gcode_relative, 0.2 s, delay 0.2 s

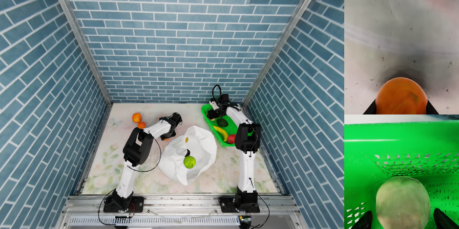R 582 -257 55, 46 17 -87, 33 -94 -1, 76. L 409 98 24, 29 14 -95, 41 -91 -1, 50. Camera -111 74 889, 64 -2 -77, 0 -100 2

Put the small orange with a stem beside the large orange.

T1 G91 G1 X-41.2 Y16.2 Z26.2 A-0.1 B1.0 C-4.7 S94.2
T2 G91 G1 X4.3 Y4.6 Z10.2 A0.5 B0.0 C0.0 S8.0
